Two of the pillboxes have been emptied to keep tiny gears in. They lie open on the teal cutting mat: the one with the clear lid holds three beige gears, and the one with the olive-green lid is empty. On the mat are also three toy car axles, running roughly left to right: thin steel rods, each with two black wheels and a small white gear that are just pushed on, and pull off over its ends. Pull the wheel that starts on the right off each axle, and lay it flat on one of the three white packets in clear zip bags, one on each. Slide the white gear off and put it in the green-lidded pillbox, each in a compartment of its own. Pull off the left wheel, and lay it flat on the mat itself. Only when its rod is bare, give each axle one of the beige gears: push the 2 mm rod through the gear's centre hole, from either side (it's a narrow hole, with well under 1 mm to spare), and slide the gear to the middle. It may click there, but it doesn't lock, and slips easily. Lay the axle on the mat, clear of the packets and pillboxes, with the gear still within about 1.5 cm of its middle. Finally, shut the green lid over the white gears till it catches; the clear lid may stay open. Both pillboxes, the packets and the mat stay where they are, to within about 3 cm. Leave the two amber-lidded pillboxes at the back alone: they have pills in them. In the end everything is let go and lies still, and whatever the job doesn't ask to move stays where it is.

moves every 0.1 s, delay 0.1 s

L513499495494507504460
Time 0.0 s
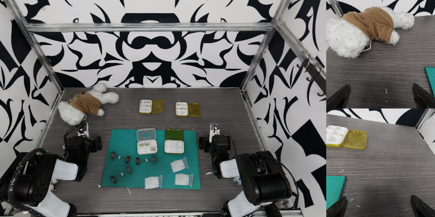C551 R563707375510548587599484498090 L409706372483542589598512513091

L527498490489514508460
L538495486485520511460
L542493486483523513464
L540498484480523514473
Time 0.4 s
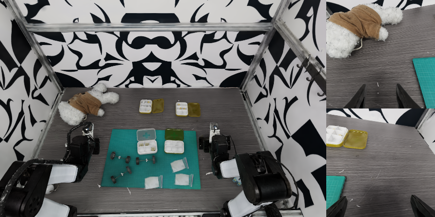C551 R563707375510548587599484498090 L417704369491548587598518500033

L539504481478524515491
L539507477476524516500
L538507476477524516500
L538504476477524516500
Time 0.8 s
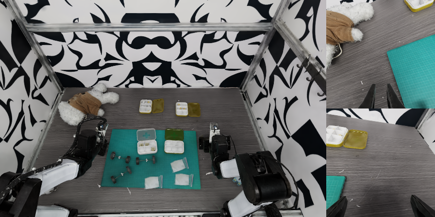C551 R563707375510548587599484498090 L430703366504563577592528473015

L537502475478524515500
L536500475478524515500
L535503474477524515500
L534506472476524516500
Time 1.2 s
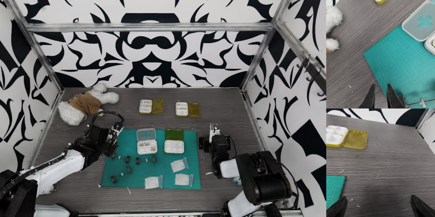C551 R563707375510548587599484498090 L443701362511577562578532446015

L534506471477524516500
L533506470477524516500
L532507470477523516500
L531508470477523516500
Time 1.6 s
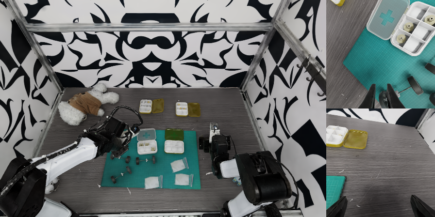C551 R563707375510548587599484498090 L456701357512590543558529424015

L531510470477524516500
L530511469477524516500
L529511469477524515500
L528510469477524515500
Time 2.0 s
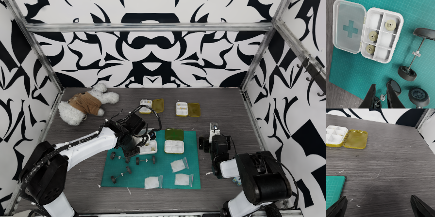C551 R563707375510548587599484498090 L469704352507597522534519408015

L527509468477524516500
L515506474482517512500
L502503478487510508500
L490500482491504506500
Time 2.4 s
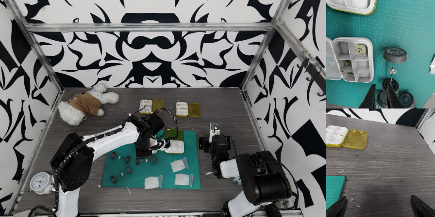C551 R563707375510548587599484498090 L480707348499600506513506401015

L491498488493502504500
L494498491495502503500
L496498493496501502500
L497498495497501501500
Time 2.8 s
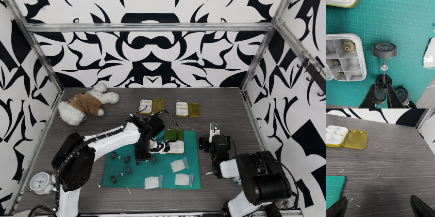C551 R563707375510548587599484498090 L479707345496600502510502401015

L499498497
hold
hold
hold
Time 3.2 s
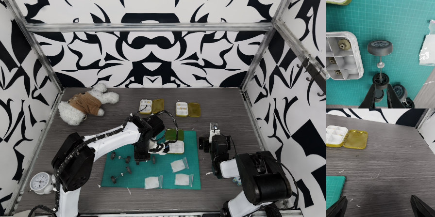C551 R563707375510548587599484498090 L478706343495600499509500400015

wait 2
L498508502
L497513502500499499500
L497514502
L497517500
L499517500
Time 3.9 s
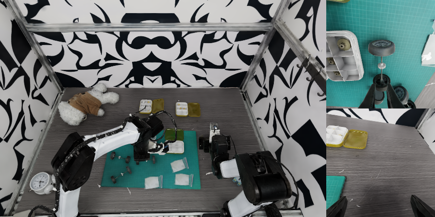C551 R563707375510548587599484498090 L477708344496600499510500401015

L499518500
L499518500
L499518500
L499517500
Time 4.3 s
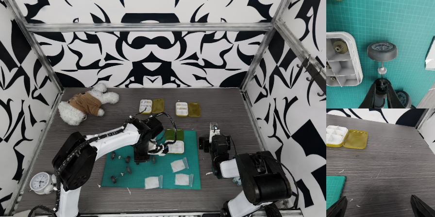C551 R563707375510548587599484498090 L477711344496600499510500400015

L499517499
L499514499
L498511499
L498509499
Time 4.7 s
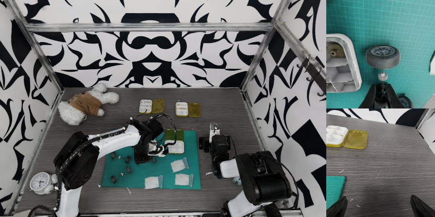C551 R563707375510548587599484498090 L478713344496600500510500400015

L498508499
L498508498
L497508498
L497507498
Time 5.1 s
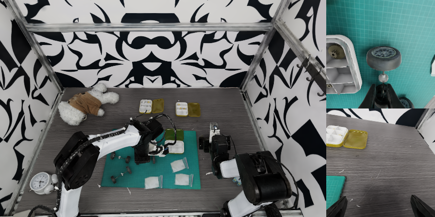C551 R563707375510548587599484498090 L478714344497600500510500400015

L498505499
L500502501
hold
hold
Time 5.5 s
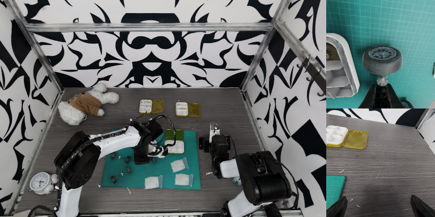C551 R563707375510548587599484498090 L477716344496600499510500401015

hold
hold
R500500500500500500472 L500499500500500500485
R500500500500500500472 L500499500500500500485
R500500500500500500485
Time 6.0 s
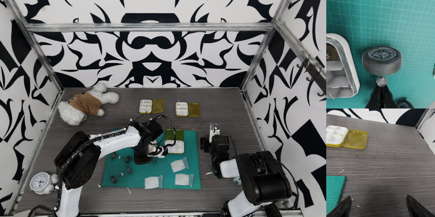C551 R563707375510548587599484498070 L477716344496600499510500401002

hold
hold
hold
L501492500501500491500
L502485500502500482500
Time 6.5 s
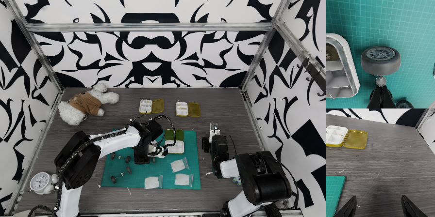C551 R563707375510548587599484498063 L477716344496600499510499401001

R481489491498492500500 L502478500502500475500
R462479481496484500500 L505472501504500471500
R447469474494478500500 L512467503506501467500
R443469469492475499500 L516464503507502465500
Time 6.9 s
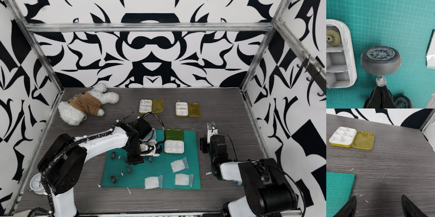C551 R556702372502548588599485506063 L474713342515599498513496401001

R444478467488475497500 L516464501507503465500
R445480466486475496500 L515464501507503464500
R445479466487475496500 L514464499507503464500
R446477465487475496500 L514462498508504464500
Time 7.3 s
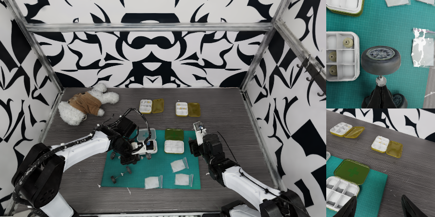C551 R538691363479552583593485533063 L473706341543590502514496401001

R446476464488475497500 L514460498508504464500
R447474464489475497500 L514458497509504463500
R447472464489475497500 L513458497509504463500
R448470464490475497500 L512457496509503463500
